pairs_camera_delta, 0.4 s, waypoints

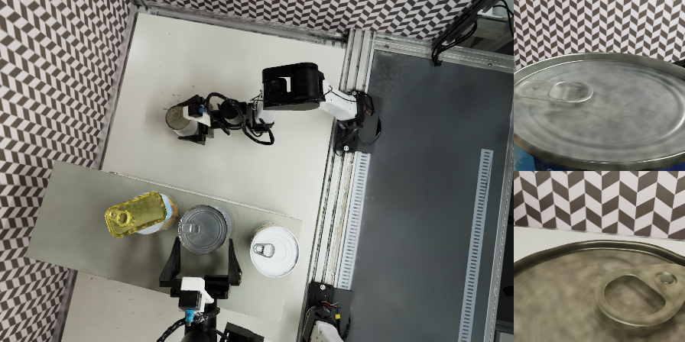R -225 -149 997, -99 5 13, -3 -99 10, 95. L -98 137 612, 3 -99 10, 100 3 -3, 95. Camera 1038, -1 -10 -100

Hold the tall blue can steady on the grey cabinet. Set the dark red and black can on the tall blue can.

R: position x=+1 y=+1 z=+0 rotation rx=+0.1 ry=+0.6 rz=-0.1 grip=+1 | L: position x=+1 y=+0 z=+1 rotation rx=-0.5 ry=+0.3 rz=+0.2
